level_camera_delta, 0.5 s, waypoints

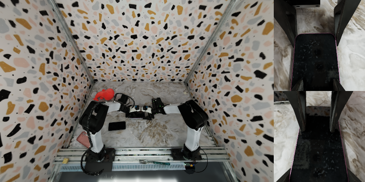R 75 780 361, -81 59 -2, -1 3 100, 74. L -3 764 357, 71 70 -3, -2 -2 -100, 44. Camera 794, 1 77 64, 100 -1 0

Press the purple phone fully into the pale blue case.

R500500500500500500482 L485499498499499506499
